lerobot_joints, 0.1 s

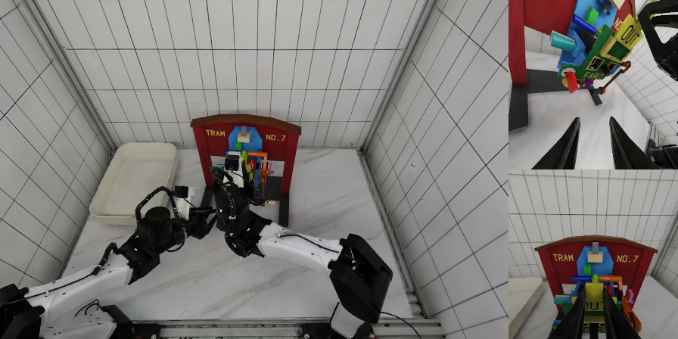R joints 56 95 67 32 62 -3, 369 -22 319, 99 -10 3, -10 -99 1, 21. L joints -36 67 31 22 10 -30, 294 58 197, 67 -70 -25, -51 -68 53, 40. Camera -120 -62 880, 64 0 -76, 0 -100 0
{"right_j1.pos": 56.1, "right_j2.pos": 95.1, "right_j3.pos": 66.6, "right_j4.pos": 31.9, "right_j5.pos": 61.7, "right_j6.pos": -3.2, "right_grip.pos": 23, "left_j1.pos": -35.9, "left_j2.pos": 67.1, "left_j3.pos": 30.6, "left_j4.pos": 22.3, "left_j5.pos": 10.0, "left_j6.pos": -30.3, "left_grip.pos": 43}

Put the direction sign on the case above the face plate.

{"right_j1.pos": 56.0, "right_j2.pos": 95.2, "right_j3.pos": 66.2, "right_j4.pos": 32.9, "right_j5.pos": 61.7, "right_j6.pos": -3.0, "right_grip.pos": 0, "left_j1.pos": -35.9, "left_j2.pos": 67.1, "left_j3.pos": 30.6, "left_j4.pos": 22.3, "left_j5.pos": 10.0, "left_j6.pos": -30.3, "left_grip.pos": 44}
